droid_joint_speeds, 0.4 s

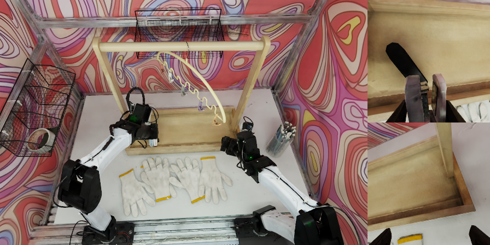R joints 18 65 36 -11 8 29, 326 -227 137, 77 9 -64, -13 -95 -30, 93. L joints -25 97 75 -37 0 -21, 390 131 136, 46 -20 -87, -9 -98 19, 43. Camera -128 2 987, 55 -2 -83, -4 -100 -1

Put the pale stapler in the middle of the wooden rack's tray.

[0.00, 0.00, 0.00, 0.00, 0.00, 0.00, 0.00, -0.11, 0.64, 0.72, -0.36, 0.15, 0.22, 1.00]
